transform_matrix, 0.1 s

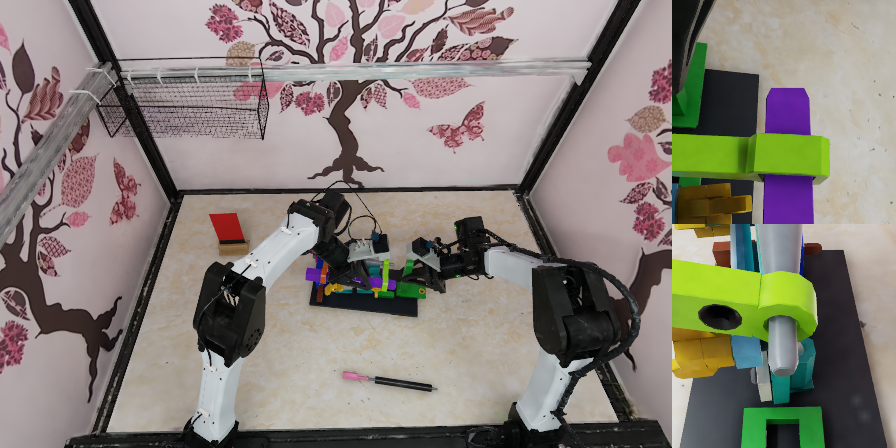R 369 -122 93, 13 86 -49, 99 -15 1, 20. L 319 -13 147, -23 -64 -73, -97 13 20, 15. Camera -126 64 894, 64 -1 -77, -3 -100 0
right matrix: 0.067 0.989 0.132 0.369 0.490 -0.148 0.859 -0.122 0.869 0.007 -0.494 0.093; gripper: 0.020
left matrix: 0.038 -0.972 -0.233 0.319 -0.754 0.125 -0.644 -0.013 0.655 0.200 -0.728 0.147; gripper: 0.015

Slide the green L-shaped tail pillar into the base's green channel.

right matrix: 0.074 0.989 0.131 0.368 0.485 -0.151 0.862 -0.119 0.871 0.000 -0.490 0.091; gripper: 0.000
left matrix: 0.044 -0.966 -0.255 0.315 -0.707 0.150 -0.691 -0.016 0.706 0.210 -0.676 0.153; gripper: 0.000
